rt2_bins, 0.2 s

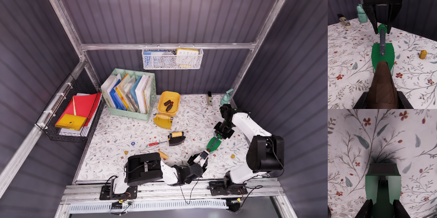R 275 -313 102, 0 0 -100, -72 -69 0, 24. L 155 -187 86, 67 -69 -28, -72 -69 -3, 33. Camera -118 57 883, 63 -2 -78, -4 -100 0

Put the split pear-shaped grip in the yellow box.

0 128 128 128 128 128 128 212 128 129 128 129 128 128 190
